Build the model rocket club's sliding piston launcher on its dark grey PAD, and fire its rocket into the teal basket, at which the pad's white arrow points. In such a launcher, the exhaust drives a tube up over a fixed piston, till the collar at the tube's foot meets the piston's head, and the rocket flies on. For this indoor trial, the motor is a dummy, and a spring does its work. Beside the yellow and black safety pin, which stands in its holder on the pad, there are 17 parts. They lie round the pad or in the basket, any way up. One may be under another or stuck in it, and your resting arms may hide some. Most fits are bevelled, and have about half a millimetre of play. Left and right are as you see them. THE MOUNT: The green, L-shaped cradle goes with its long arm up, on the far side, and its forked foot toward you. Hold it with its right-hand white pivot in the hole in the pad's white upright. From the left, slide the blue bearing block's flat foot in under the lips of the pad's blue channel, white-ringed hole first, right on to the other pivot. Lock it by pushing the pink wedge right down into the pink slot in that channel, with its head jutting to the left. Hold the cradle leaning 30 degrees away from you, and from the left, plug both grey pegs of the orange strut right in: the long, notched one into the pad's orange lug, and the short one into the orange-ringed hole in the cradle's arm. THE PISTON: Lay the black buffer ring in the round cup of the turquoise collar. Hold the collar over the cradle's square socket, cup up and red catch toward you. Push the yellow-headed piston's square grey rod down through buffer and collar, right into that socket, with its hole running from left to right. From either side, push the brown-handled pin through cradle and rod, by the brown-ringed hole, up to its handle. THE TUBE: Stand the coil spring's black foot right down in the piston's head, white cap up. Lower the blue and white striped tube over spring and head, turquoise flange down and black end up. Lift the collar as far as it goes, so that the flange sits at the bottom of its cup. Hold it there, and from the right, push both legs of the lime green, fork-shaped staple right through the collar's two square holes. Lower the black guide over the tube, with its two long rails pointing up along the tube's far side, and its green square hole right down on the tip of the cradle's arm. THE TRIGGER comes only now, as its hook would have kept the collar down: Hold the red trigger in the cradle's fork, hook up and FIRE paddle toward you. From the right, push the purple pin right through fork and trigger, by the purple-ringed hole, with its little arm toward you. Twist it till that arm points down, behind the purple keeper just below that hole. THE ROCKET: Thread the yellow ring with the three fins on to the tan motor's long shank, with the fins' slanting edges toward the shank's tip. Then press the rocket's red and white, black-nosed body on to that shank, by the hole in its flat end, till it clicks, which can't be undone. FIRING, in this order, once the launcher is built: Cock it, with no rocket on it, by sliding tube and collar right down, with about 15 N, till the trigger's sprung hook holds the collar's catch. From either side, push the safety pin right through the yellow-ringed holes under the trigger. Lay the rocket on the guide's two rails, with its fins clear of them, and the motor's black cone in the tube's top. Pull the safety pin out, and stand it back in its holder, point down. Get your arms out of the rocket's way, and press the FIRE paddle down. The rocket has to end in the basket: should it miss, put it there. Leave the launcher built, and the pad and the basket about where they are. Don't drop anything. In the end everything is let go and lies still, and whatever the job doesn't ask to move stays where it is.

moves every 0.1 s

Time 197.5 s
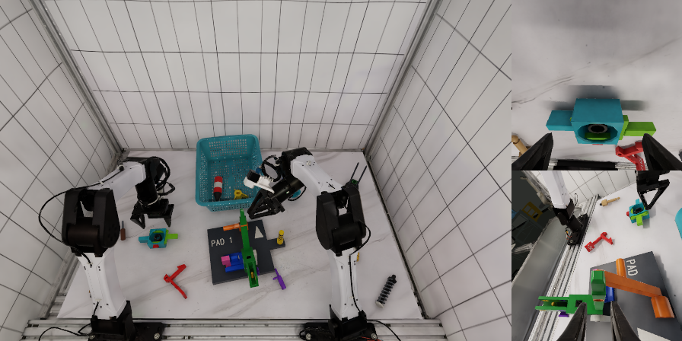C550 R495677355421544457481550585022 L413712363501596473600501507082

L500521495499500498500
L499520495
L499518498
L498516498
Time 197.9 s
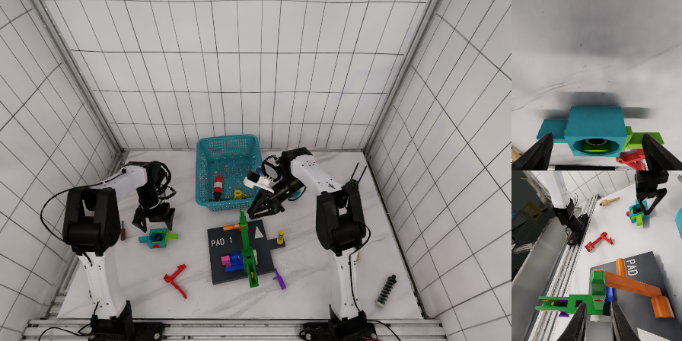C550 R495677355421544457481550585022 L413716361502596471600500507082

L498516498
L498516497
L498514498
L498513497
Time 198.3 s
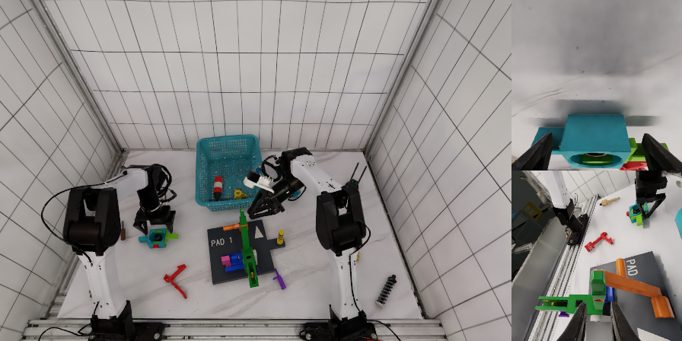C550 R495677355421544457481550585022 L413719361502596471600500507082

L498514497
L498513497
L498510497
L498508498
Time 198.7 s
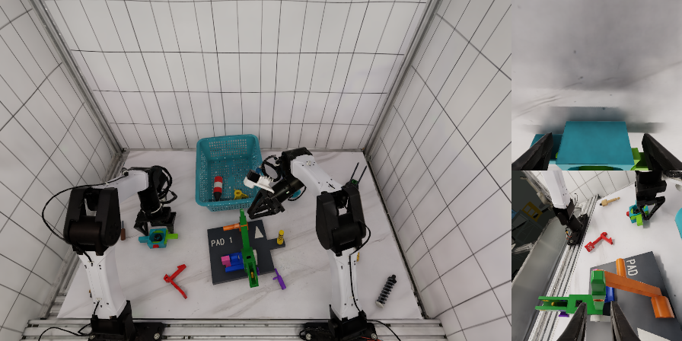C550 R495677355421544457481550585022 L413721361502596472600499507082

L498506498
L498506497
L498506497
L499505498
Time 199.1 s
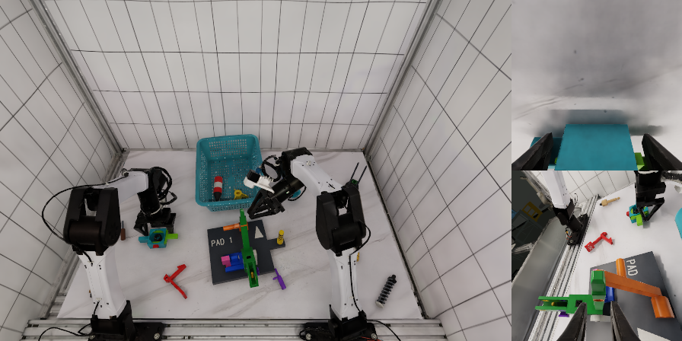C550 R495677355421544457481550585022 L413722360503596471600499507082

L499503500
hold
hold
hold
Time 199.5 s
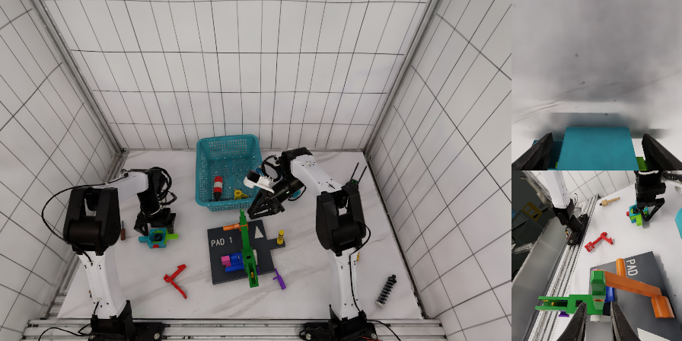C550 R495677355421544457481550585022 L413722360503596472600499507082

L500500499499500500465
L500500499499500500465
L500499499499500500481
L500499499500500500483
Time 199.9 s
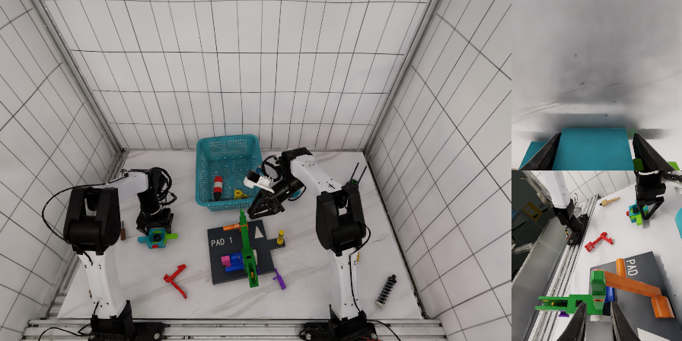C550 R495677355421544457481550585022 L413722360503596472600499507065

L500499499499500500483
L500499499499500500483
hold
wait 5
L500483501501499501490
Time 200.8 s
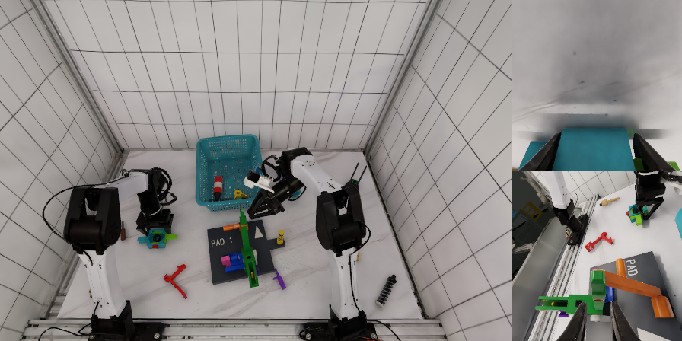C550 R495677355421544457481550585022 L413722360503596471600499507065

L501468501
L507465502501491500490
L514466503502483500490
L519472502501476500490
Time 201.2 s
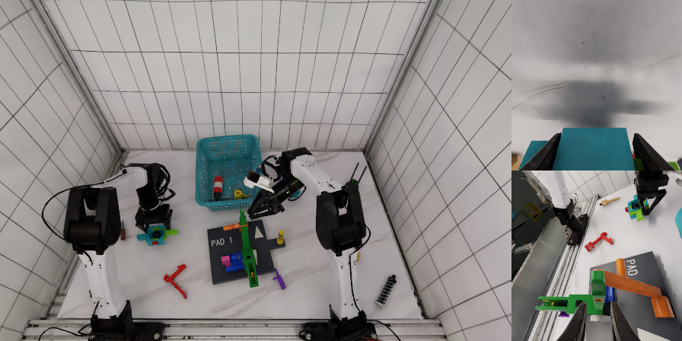C550 R495677355421544457481550585022 L414717360505595469599500515065

L522475502501473500490
L522477506502471500490
L521479509502471500490
L516481513503470500490
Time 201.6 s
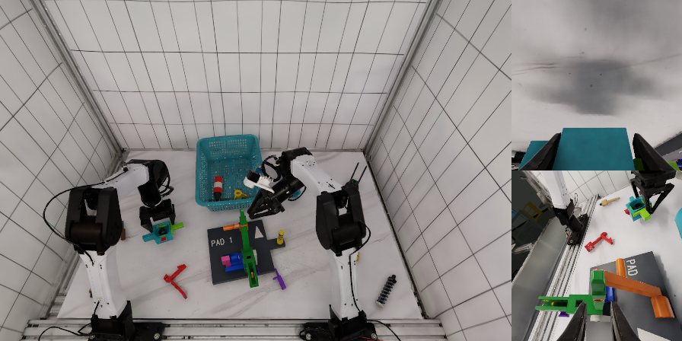C550 R495677355421544457481550585022 L419714361511595469593501536065

L513483516503470500490
L507487519503470500490
L503489522503470501490
L497494526503470501490
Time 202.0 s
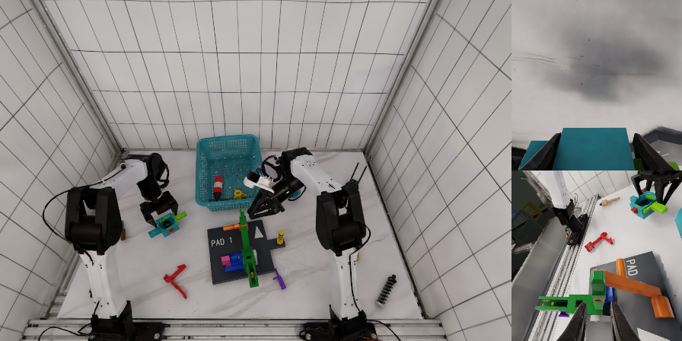C550 R495677355421544457481550585022 L421710367518595477579500562065

L492498528502469501490
L489504529502470501490
L489506529503472501490
L493504525504478501490
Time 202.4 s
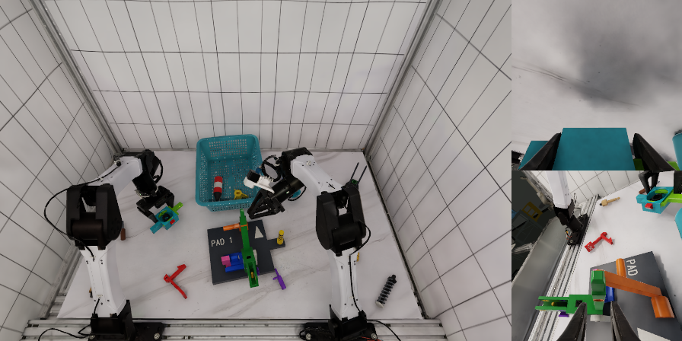C550 R495677355421544457481550585022 L417712373522596481562502579065

L497507519504485500490
L501508515504491500490
L502510512504494500490
L502511509503496500490
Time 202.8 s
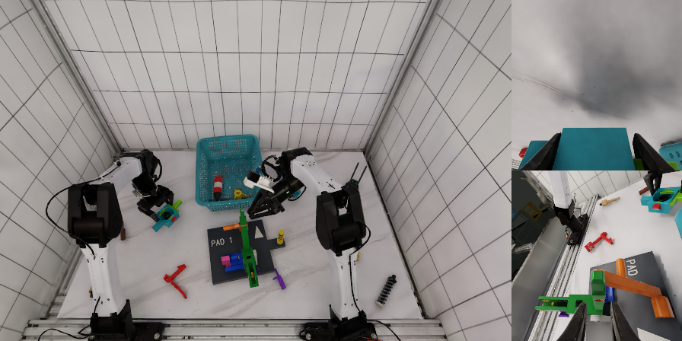C550 R495677355421544457481550585022 L416714377523596485553501585065

L501511507503497500490
L501512504502497500490
L501513503502497499490
L501512504502497499490
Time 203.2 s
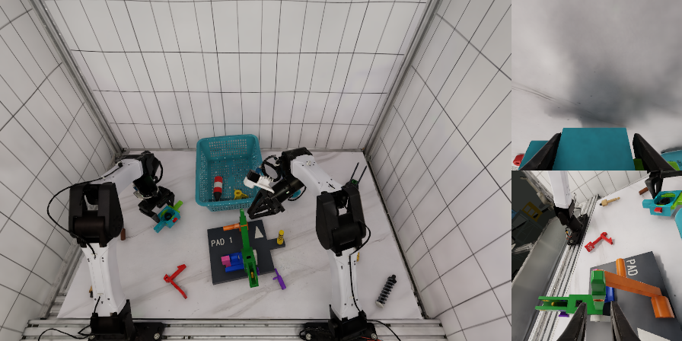C550 R495677355421544457481550585022 L416717377523596485552500585065

L501509504502497500490
L501506505502497500490
L501504504502498500490
L501503503
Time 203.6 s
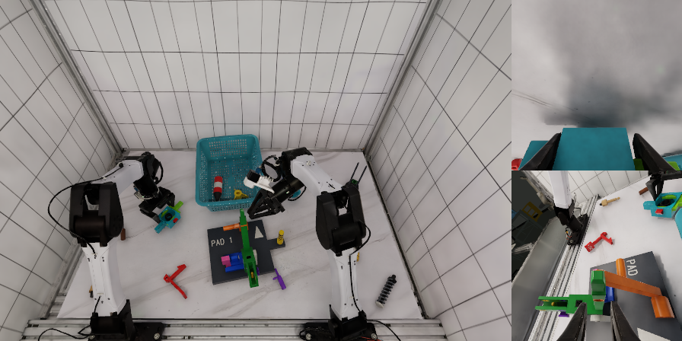C550 R495677355421544457481550585022 L416719378523596486552500586065

L501503502
L501502502
L501502502
L501500502
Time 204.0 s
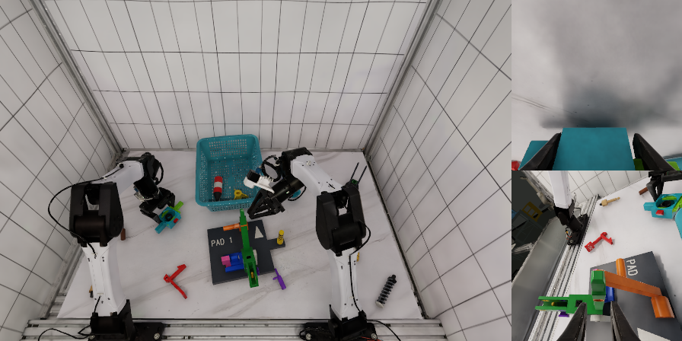C550 R495677355421544457481550585022 L416719378523596486551500586065

hold
hold
hold
L501498500
L501498500
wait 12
L500501500500499499490
L500504501
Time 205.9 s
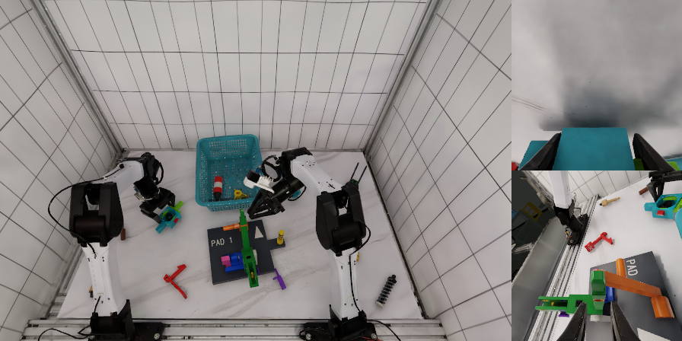C550 R495677355421544457481550585022 L416720378524596487550499586065

L501507501
L501509502500498498490
L501509502
L500507502
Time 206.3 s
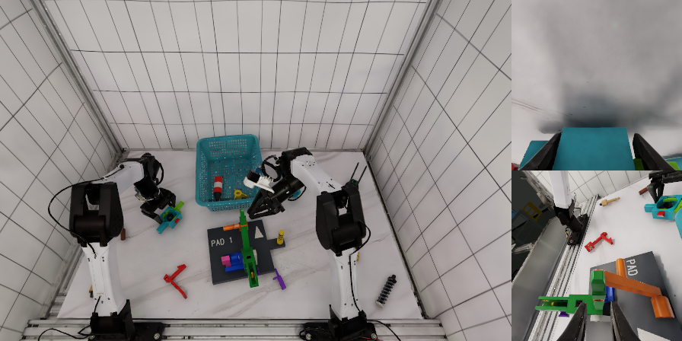C550 R495677355421544457481550585022 L417720378525596488550498587065

L499507502
L499506501
L498506501
L498507501
L498506501
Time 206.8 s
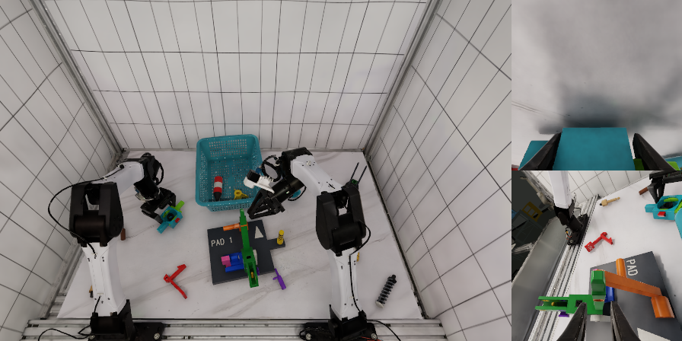C550 R495677355421544457481550585022 L417720379526596489549497587065

L498506500
L499506499
L500505499
L500504499
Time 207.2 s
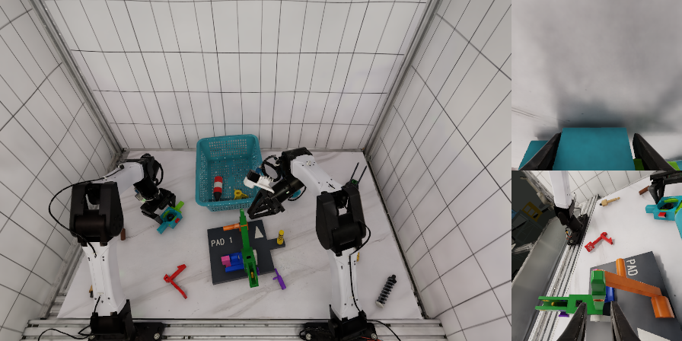C550 R495677355421544457481550585022 L417722379526596488549498587065

hold
hold
hold
hold
L500499500500500500524
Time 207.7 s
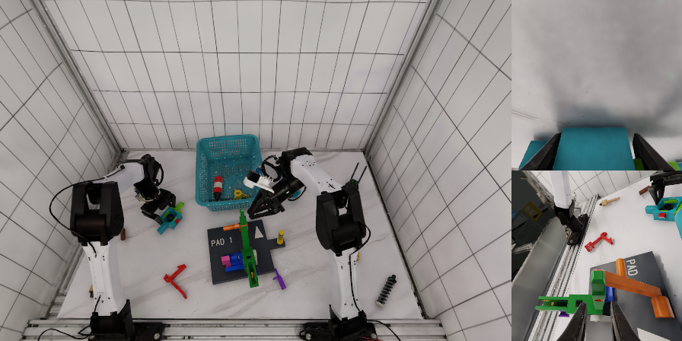C550 R495677355421544457481550585022 L417722379526596488549498587067

L499498500500499500524
L496484501500500500519
L492470503
L489460505504503499495
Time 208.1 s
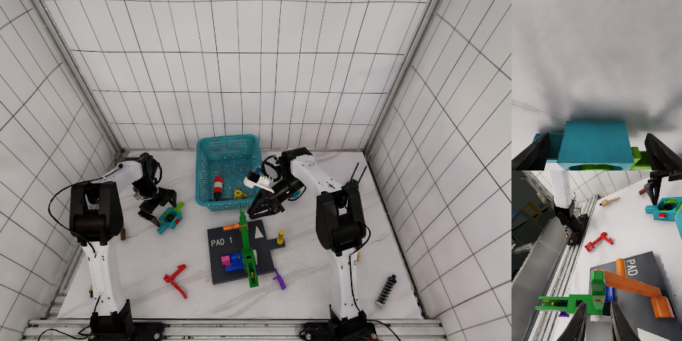C550 R495677355421544457481550585022 L415719380527596488548498588087

L488456507508506497495
L490467502512511495491
L493472502518516494493
L495477503523519494489
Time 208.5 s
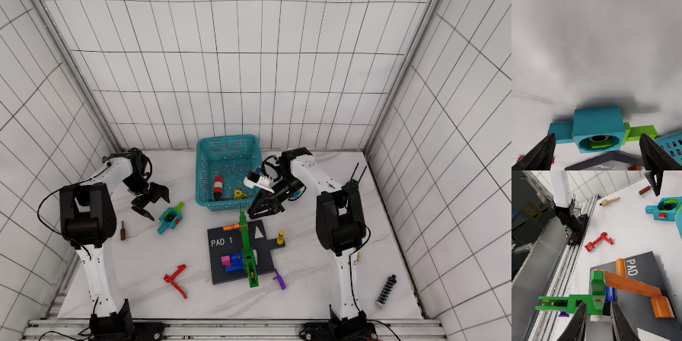C550 R495677355421544457481550585022 L412713379531595493553489584075

L496483505526520495493
L496486510528520496490
L495487512530521497493
L495486513531521499489
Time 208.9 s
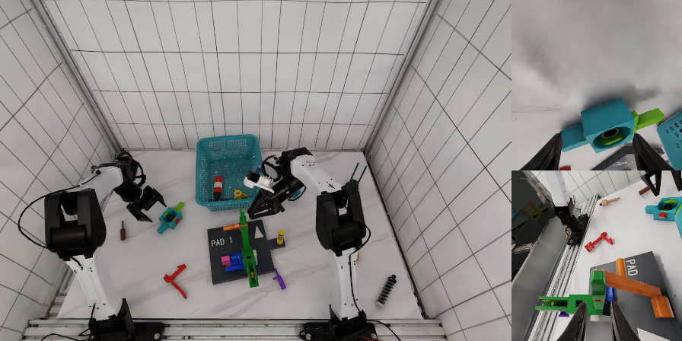C550 R495677355421544457481550585022 L410713377536593505564471571063

L495485513532521500492
L496484513533521501489
L496484513534521502493
L496483511534521503490
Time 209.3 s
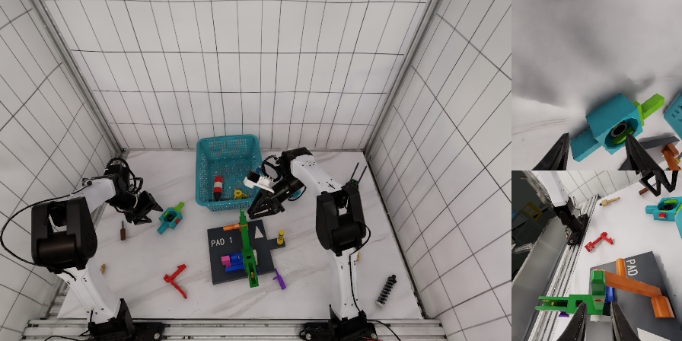C550 R495677355421544457481550585022 L409713375540590519573457552049

L497483511534521504493
L497482510534521506491
L498481510535521507494
L498481508535520508500
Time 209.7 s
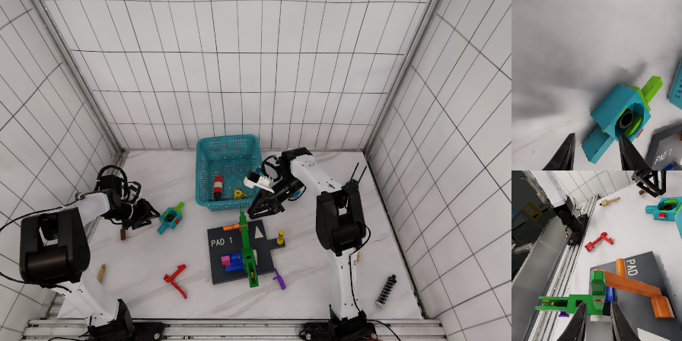C550 R495677355421544457481550585022 L408714373542585532581449529039

L498481508535520509500
L499481507535520510500
L499480506535520511500
L500480505535519512500
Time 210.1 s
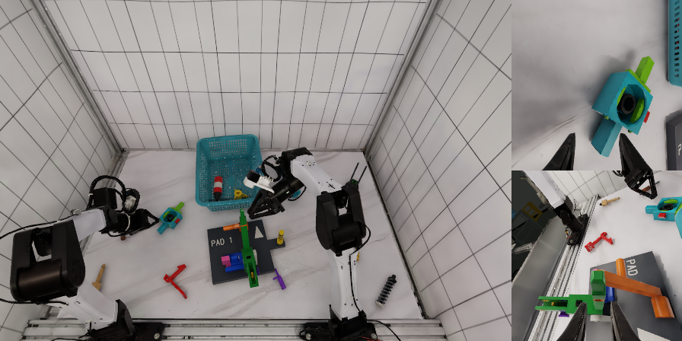C550 R495677355421544457481550585022 L408714369543579544586450505039

L500479504535519513500
L500479503535519514500
L500480502535519514500
L501480501535518515500
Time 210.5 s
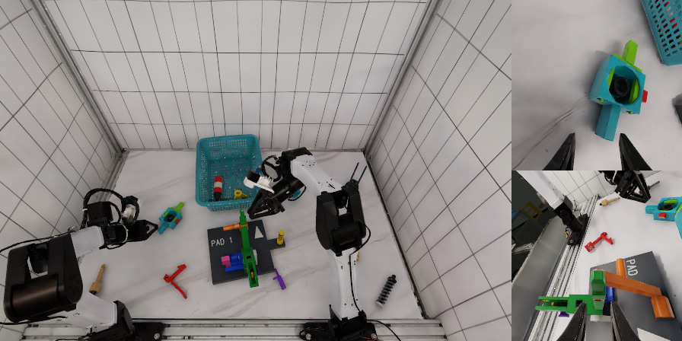C550 R495677355421544457481550585022 L409714364544572554589459482039

L502481500535518516500
L503481499536517518500
L503481499535517518500
L502479504530513515500
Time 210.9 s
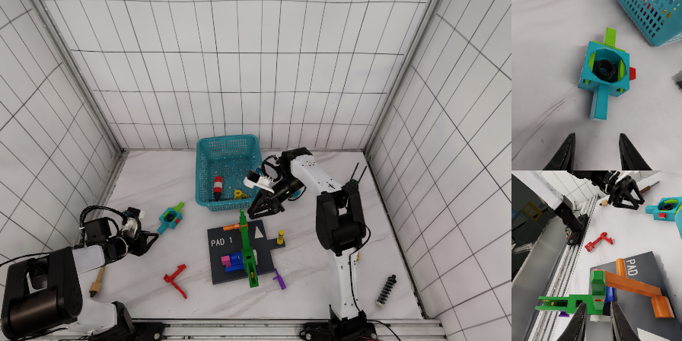C550 R495677355421544457481550585022 L410715358544564563589474463039

L500481509525511513500
L499484511522509511500
L500489508519507509500
L500493506516506508500
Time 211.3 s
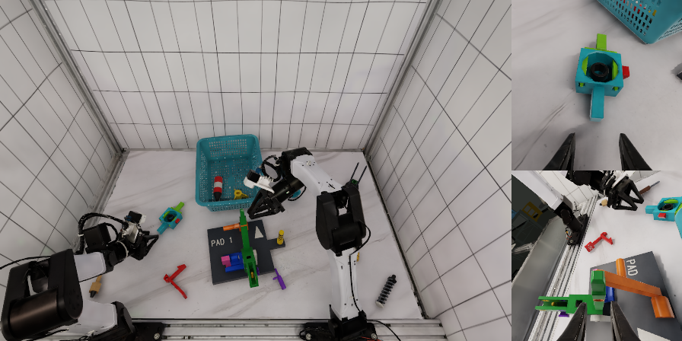C550 R495677355421544457481550585022 L411715358544559568588485456039

L501494505515506507500
L500493506515506507500
L500493506515505507500
L500491507513505506500
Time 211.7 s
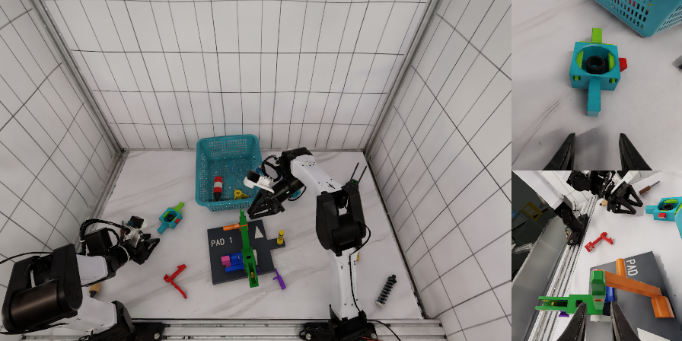C550 R495677355421544457481550585022 L411718357544557569588490453039

L500488508512504505500
L499486509511504505500
L499487508510503504500
L500489507509503504500
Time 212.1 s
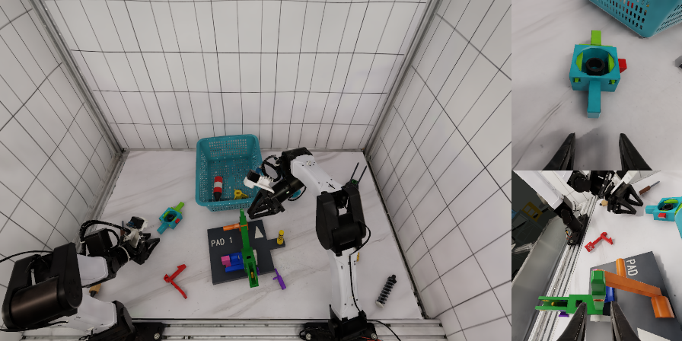C550 R495677355421544457481550585022 L411717357544556571587493452039

L500489507509503503500
L500491506507503503500
L500493504505502502500
L500496502503501501500
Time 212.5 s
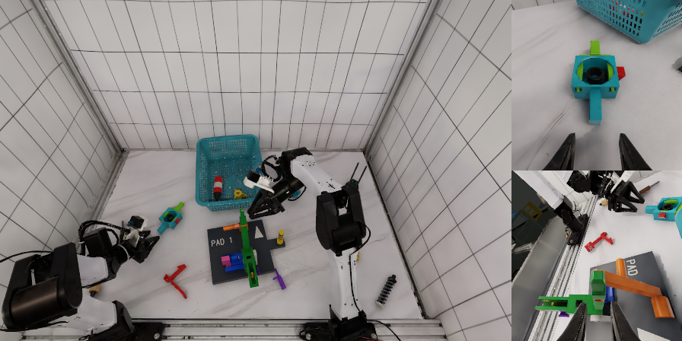C550 R495677355421544457481550585022 L411715358544553573586498449039

L500498501
hold
hold
hold
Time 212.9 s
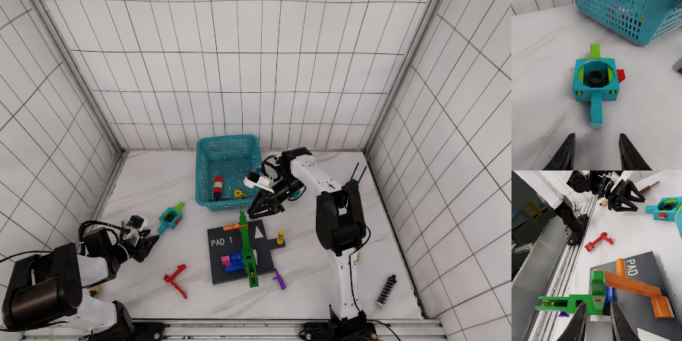C550 R495677355421544457481550585022 L411714359544551573586499449039

hold
L503504506497499501500
L506507512496498502500
L506509516495497502500
L502506517496496502500
L497502518499495502500
